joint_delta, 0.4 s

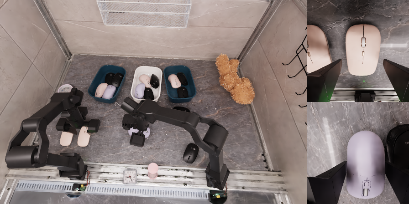R joints 59 112 82 -50 -5 -23, 196 47 45, 2 20 -98, 99 -13 0, 54. L joints 4 82 47 -65 0 4, 173 319 39, -17 -1 -98, 0 -100 1, 68. Camera -111 -24 821, 52 1 -85, 4 -100 2

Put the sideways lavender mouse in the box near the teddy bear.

R499486533456498498486 L500482541440500494501
